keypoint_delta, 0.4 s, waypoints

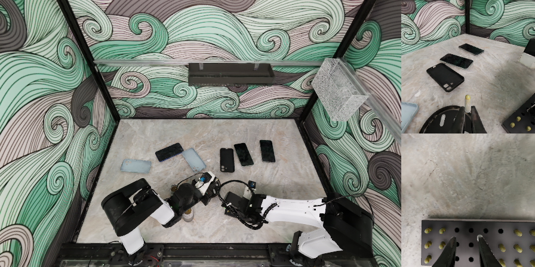R 186 868 313, 8 89 45, 95 7 -30, 27. L 61 795 392, 74 22 63, 65 1 -76, 10. Camera 908, 0 77 64, 100 0 0

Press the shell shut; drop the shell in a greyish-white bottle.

R507497498499501499507500496 L500500500497500503503500497
